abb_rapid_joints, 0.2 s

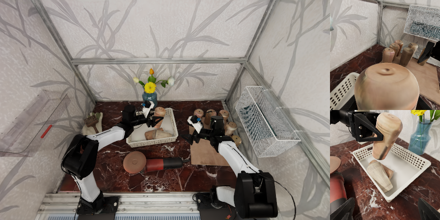R joints 0 74 42 -7 -54 -29, 325 -173 202, 48 80 -36, 85 -53 -5, 93. L joints -25 108 67 28 41 -1, 421 -20 227, 38 -91 -16, -90 -40 15, 66. Camera -91 -45 878, 64 -1 -76, -4 -100 -1
T_ROB_R: MoveAbsJ [-0.4,73.7,42.4,-6.5,-53.6,-28.7], vmax, fine, tool0;
T_ROB_R: g_MoveTo 93.1;
T_ROB_L: MoveAbsJ [-25.3,107.6,66.9,28.5,40.7,-0.9], vmax, fine, tool0;
T_ROB_L: g_MoveTo 65.7;

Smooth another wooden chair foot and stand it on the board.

T_ROB_R: MoveAbsJ [1.3,77.1,47.0,-3.2,-58.6,-24.1], vmax, fine, tool0;
T_ROB_R: g_MoveTo 94.4;
T_ROB_L: MoveAbsJ [-25.6,105.2,65.8,37.9,43.3,-6.3], vmax, fine, tool0;
T_ROB_L: g_MoveTo 24.4;
